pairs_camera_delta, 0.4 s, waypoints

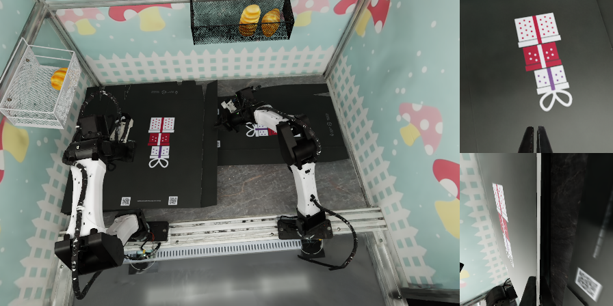R -62 -111 1055, -86 26 44, 51 39 77, 1. L -342 -17 865, 11 -7 99, 98 19 -9, 0. Camera 965, 1 -46 -89

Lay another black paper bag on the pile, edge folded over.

R: position x=+71 y=+20 z=-28 rotation rx=-2.1 ry=+14.1 rz=+3.6 grip=-1 | L: position x=+0 y=+0 z=+0 rotation rx=+0.0 ry=+0.1 rz=+0.0 grip=+1
